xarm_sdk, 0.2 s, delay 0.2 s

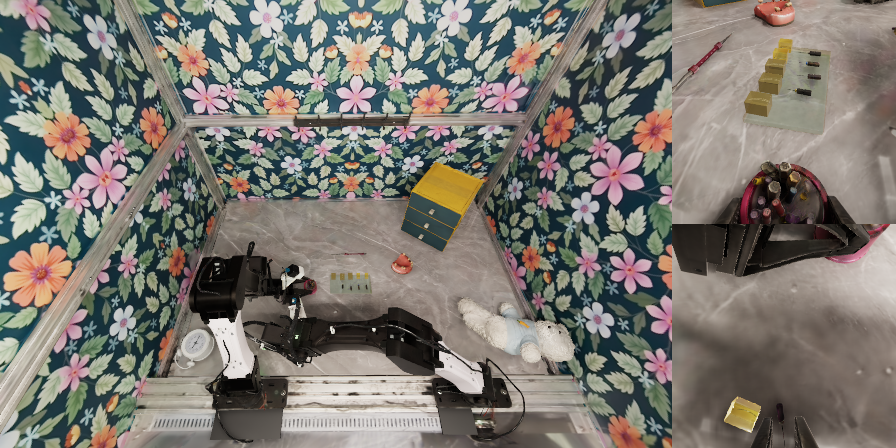R 173 172 32, 53 9 -84, 23 -97 4, 12. L 317 167 28, 19 -92 -35, -98 -21 1, 45. Camera -113 62 906, 63 0 -78, 0 -100 -1
right.set_servo_cartesian([173.4, 172.3, 32.2, 177.3, -32.5, 14.7])
right.set_gripper_position(111)
left.set_servo_cartesian([317.2, 167.3, 27.6, 177.8, -69.5, -75.7])
left.set_gripper_position(413)

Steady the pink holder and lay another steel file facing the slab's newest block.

right.set_servo_cartesian([197.9, 162.3, 113.3, 186.1, -25.9, 5.8])
right.set_gripper_position(99)
left.set_servo_cartesian([317.3, 167.4, 27.7, 177.5, -69.4, -75.4])
left.set_gripper_position(354)
